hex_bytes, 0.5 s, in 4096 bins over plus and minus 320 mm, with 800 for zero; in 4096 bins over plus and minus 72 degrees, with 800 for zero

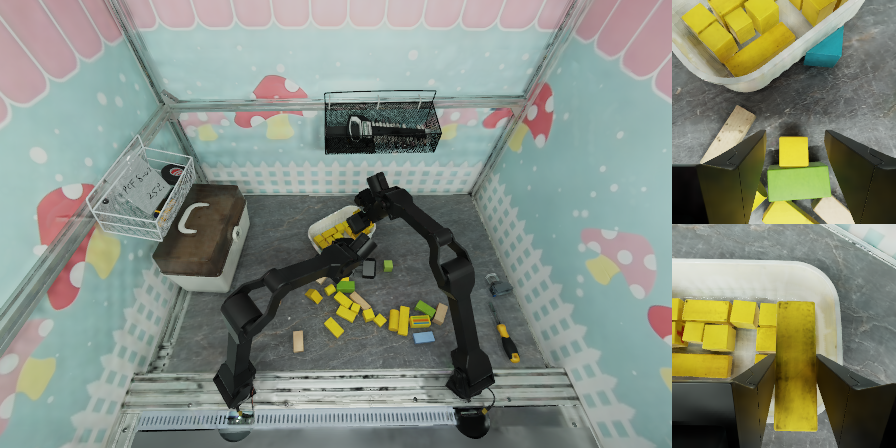R 108 782 646, -30 86 42, 81 0 59, 24. L 35 803 460, 5 86 50, 100 -1 -8, 42. Camera 887, 1 78 62, 100 -1 0

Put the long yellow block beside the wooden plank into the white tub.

83881A8417F9800801D577D880681580A808812801
